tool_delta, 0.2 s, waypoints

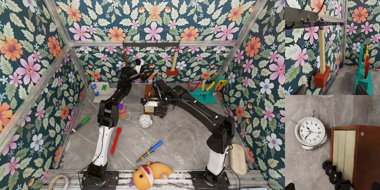R 79 684 472, -26 90 34, 5 -34 94, 91. L 48 600 729, 90 -16 40, 40 1 -91, 60. Camera 889, 0 77 64, 100 1 0

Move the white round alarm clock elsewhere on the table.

R516465569518485476501 L500500500500500500501
